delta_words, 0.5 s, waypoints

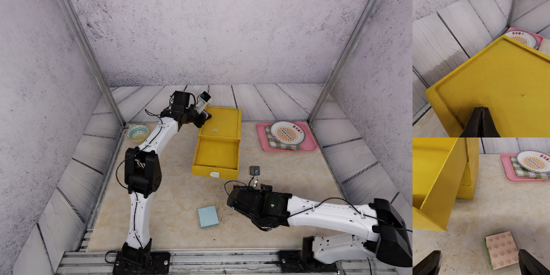R 159 703 369, 4 57 82, 100 -2 -3, 85. L 4 636 702, 70 48 53, 59 2 -80, 0. Camera 872, -1 75 66, 100 1 0

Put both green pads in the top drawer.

R right 68 down 67 away 28 tipnear 8 ccw 14 tipleft 3 open 1 L down 11 near 1 tipnear 2
